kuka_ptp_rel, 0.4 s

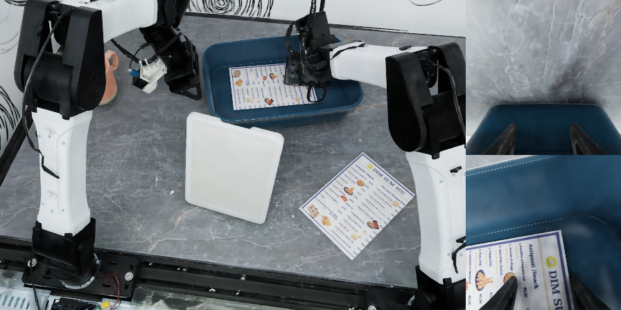R joints 25 135 98 -16 9 21, 538 -78 20, 60 11 -79, 7 -99 -9, 59. L joints -11 125 99 -56 18 -115, 432 170 61, 6 -34 -94, 97 23 -1, 55. Camera -141 9 708, 52 7 -85, 13 -99 0

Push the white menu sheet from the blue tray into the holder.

R: PTP_REL {A1 1.39, A2 -0.01, A3 -0.47, A4 1.07, A5 -2.05, A6 -1.50}
R: GRIP(45.5)
L: GRIP(55.5)
